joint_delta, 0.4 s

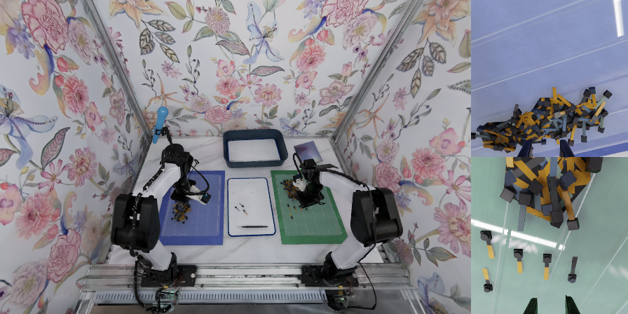R joints 10 96 62 -58 0 -9, 273 -260 50, -4 -1 -100, 31 -95 0, 20. L joints -9 94 68 -65 0 101, 278 266 91, 0 0 -100, -94 33 0, 21. Camera -138 65 873, 64 -1 -76, 0 -100 1

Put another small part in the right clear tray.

R639512562466497597501 L500500500500500500501
